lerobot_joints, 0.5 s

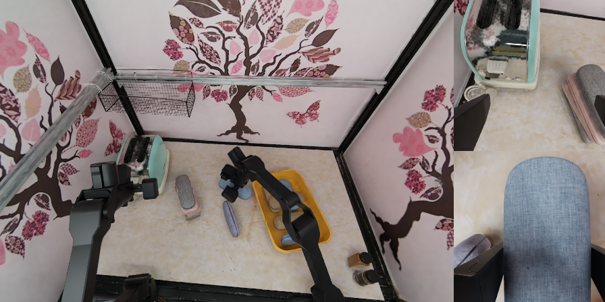R joints 35 135 123 -61 -9 -27, 418 20 78, 14 30 -94, 89 -45 -1, 58. L joints 10 62 76 -59 0 0, 285 353 291, 70 12 -70, 16 -99 0, 86. Camera -43 18 885, 64 4 -77, 6 -100 0
{"right_j1.pos": 34.8, "right_j2.pos": 135.4, "right_j3.pos": 123.0, "right_j4.pos": -60.8, "right_j5.pos": -9.3, "right_j6.pos": -27.0, "right_grip.pos": 67, "left_j1.pos": 9.8, "left_j2.pos": 61.7, "left_j3.pos": 75.6, "left_j4.pos": -58.6, "left_j5.pos": 0.2, "left_j6.pos": 0.4, "left_grip.pos": 100}

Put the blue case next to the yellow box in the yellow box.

{"right_j1.pos": 34.8, "right_j2.pos": 136.0, "right_j3.pos": 130.3, "right_j4.pos": -67.3, "right_j5.pos": -9.3, "right_j6.pos": -26.6, "right_grip.pos": 49, "left_j1.pos": 9.8, "left_j2.pos": 61.7, "left_j3.pos": 75.6, "left_j4.pos": -58.6, "left_j5.pos": 0.2, "left_j6.pos": 0.4, "left_grip.pos": 100}
